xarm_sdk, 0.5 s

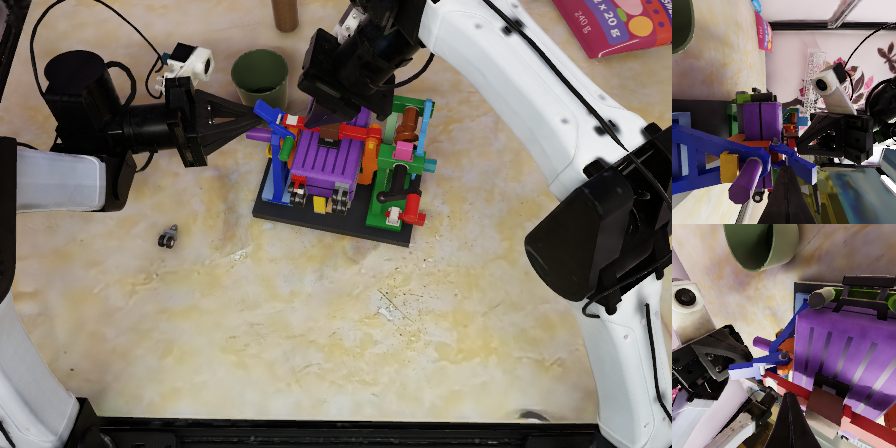R 373 46 175, -6 54 -84, -18 -83 -52, 0. L 389 126 150, 15 -99 -4, 0 -4 100, 0. Camera -2 12 712, 41 1 -91, 1 -100 -1
right.set_servo_cartesian([372.9, 46.5, 175.2, -148.1, 8.3, -7.0])
right.set_gripper_position(0)
left.set_servo_cartesian([388.5, 125.9, 150.4, 92.3, -0.1, 8.9])
left.set_gripper_position(0)

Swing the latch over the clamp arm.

right.set_servo_cartesian([377.4, 45.9, 176.5, -147.3, 7.1, -7.2])
left.set_servo_cartesian([388.4, 122.8, 166.2, 92.1, -0.3, 9.9])
